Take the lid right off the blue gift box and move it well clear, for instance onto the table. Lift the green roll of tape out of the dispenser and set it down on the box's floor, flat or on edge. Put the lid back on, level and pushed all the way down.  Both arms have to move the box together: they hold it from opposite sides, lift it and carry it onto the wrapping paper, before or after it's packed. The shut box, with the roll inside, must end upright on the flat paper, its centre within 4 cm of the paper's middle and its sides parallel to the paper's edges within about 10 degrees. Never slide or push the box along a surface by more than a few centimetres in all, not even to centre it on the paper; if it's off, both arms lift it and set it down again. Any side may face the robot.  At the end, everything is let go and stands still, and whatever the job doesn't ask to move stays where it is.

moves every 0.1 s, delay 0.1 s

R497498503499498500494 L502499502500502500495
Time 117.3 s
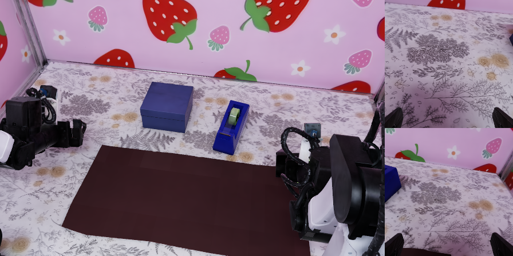C545 R569655390517526595598486487094 L419663417513550585599495488094

R494497505498497499494 L504498503501504501495
R487491512497493498482 L509494508502510501482
R480481520497490497484 L513491512502515502484
R471474528497485496471 L517486518504520503471
R466475530494482495479 L521481523506524504479
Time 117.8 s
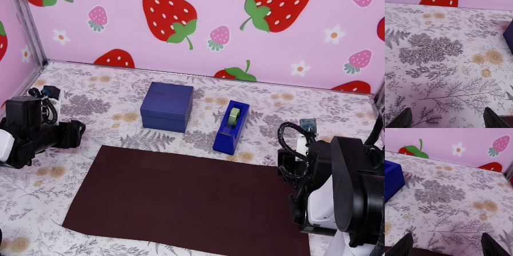C545 R566654393513530595598484492069 L421663417520551584598494480070

R474487520493486496489 L518484518505520504489
R473490518491486496478 L519486516504521504479
R470490519490484496479 L520486515504523504479
R474487517493487497488 L516488514504519503488
R472482520494485496480 L517486515504521503480
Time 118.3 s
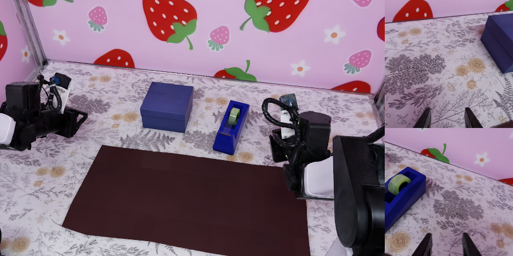C545 R556648403498537593597478511033 L427658424538548579591499458035

R470487519491484496480 L520486514504523504480
R474489516493486497489 L516488513504519503489
R471492519492485496492 L518488513505521503491
R468501519489484496493 L519492513504523504492
R473502516491486497500 L515493512503519503500
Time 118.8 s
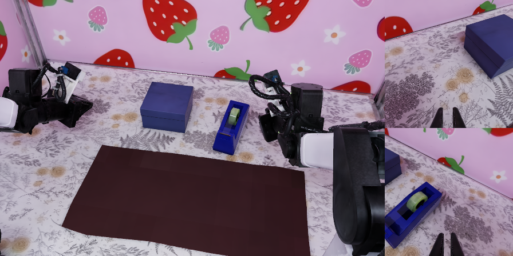C545 R546642412485545588592475529003 L434655430554547569577504437004

R470500518492485497496 L516492513504521503496
R468503519491484496500 L519494511504523503500
R472502517492486497500 L515496510503519502500
R469502518492485497500 L517497511503521502500
R468504518491484496500 L519498510503523503500
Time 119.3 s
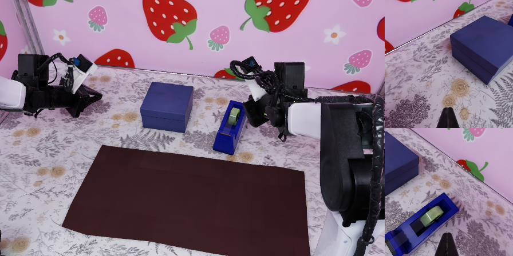C545 R537642420474554580585474545000 L440654436567547558562508422000

R472503516493486497500 L515497510503519502500
R468505517492484497500 L517498508503521502500
R467507516490483497500 L520499507502523502500
R472504515492486498500 L517499506502520501500
R469507514491484497500 L519499506502522501500
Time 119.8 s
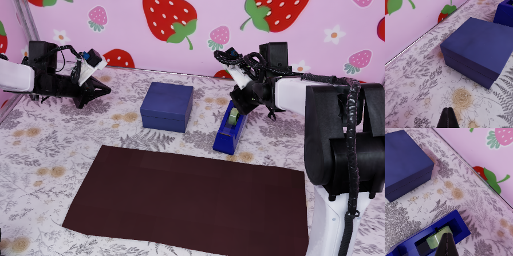C545 R528643429465560572576473559000 L444653443575548546545514412000

R467512512489483497500 L521500503501524502500
R473510511491486498500 L518499503501520501500
R472515508491485498500 L519500500500521501500
R474517504490486498500 L519502495498521500500
R474514509491486498500 L520501500499521500500
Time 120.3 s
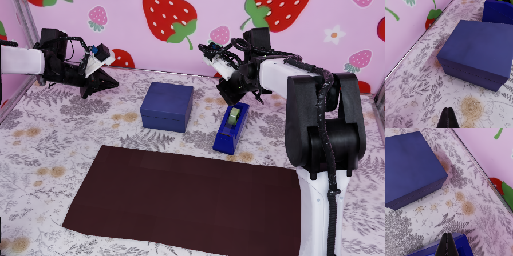C545 R519646437458568561565475572000 L449653449581550532525520405000

R479511503492489499500 L515502493498516499500
R482511498492490499500 L514502489497515499500
R484509497493490500500 L512501489496513499500
R483507500494491500500 L512499494498513498500
R484508499494491500500 L512499492497511498500
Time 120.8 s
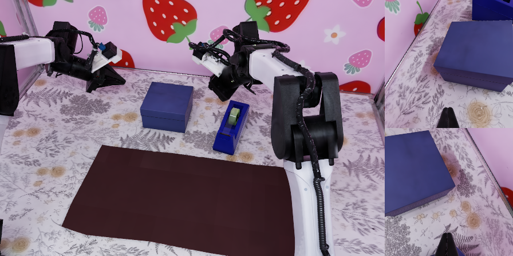C545 R513649442455572552555477580000 L453654452583552519508523403000

R484509497493492500500 L511500491496511498500
R486508496494493501500 L510499490496509497500
R487507495494494501500 L510499491496509497500
R487507495494494501500 L509499490496508497500
R487506497495494501500 L510498493496508497500
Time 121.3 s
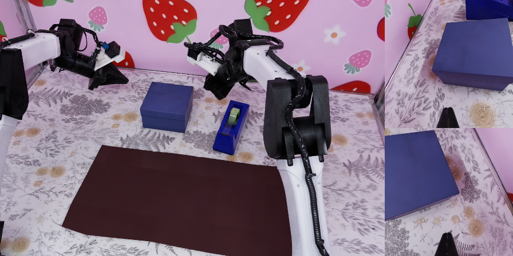C545 R511651444454575548551478583000 L454654453584553514501523403000

R488506495495494502500 L509498490496507497500
R491506493495495502500 L508498489496506496500
R492504492496496502500 L506499488495505496500
R493502493497497502500 L506498490496504496500
R493502494497497502500 L506498491496504496500
